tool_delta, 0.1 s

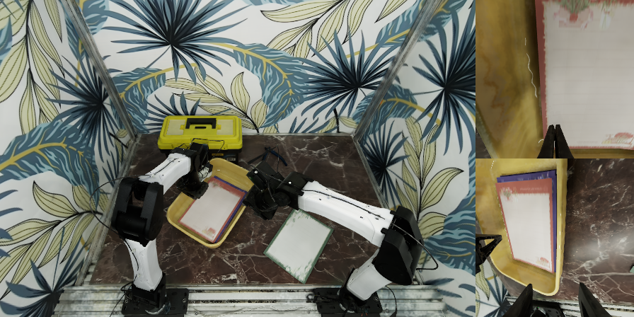R 49 720 364, -39 89 22, 77 45 -45, 47. L -157 812 454, 0 100 -1, 87 -1 -49, 0. Camera 883, 1 78 62, 100 -1 0

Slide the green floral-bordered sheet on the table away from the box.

R500500500500500500501 L506504511500500501500
